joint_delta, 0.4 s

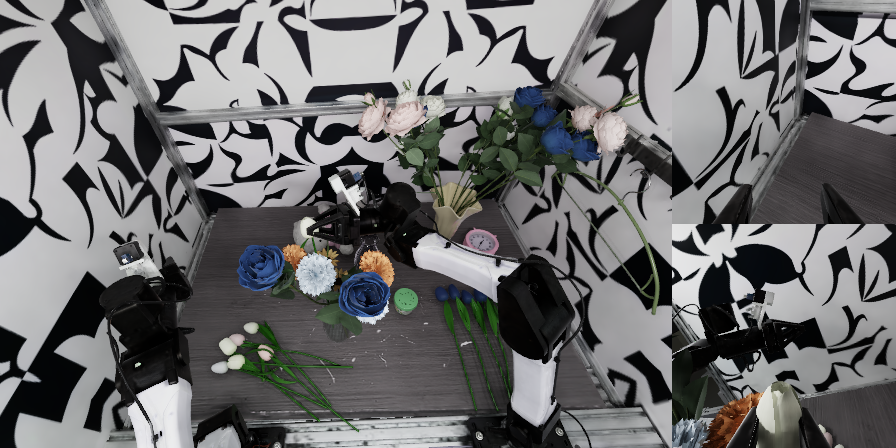R joints 36 114 89 40 -64 38, 329 118 366, -18 98 11, 89 20 -41, 20. L joints 27 43 45 -13 0 0, 278 437 326, 88 41 -23, 43 -90 0, 41. Camera -75 68 824, 67 0 -74, -4 -100 -3

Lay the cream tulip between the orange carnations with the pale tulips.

R499499523562541573498 L500500500500500500499
